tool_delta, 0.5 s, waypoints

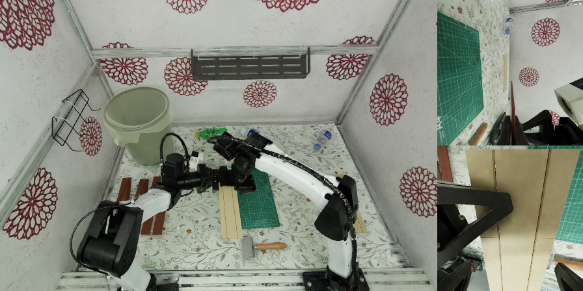R 20 693 378, -27 96 -2, 96 27 7, 93. L -5 702 444, 91 25 32, 26 -97 1, 2. Camera 878, -1 77 64, 100 2 0

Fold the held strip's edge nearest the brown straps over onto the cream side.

R498511486544508506501 L499500500491500497498
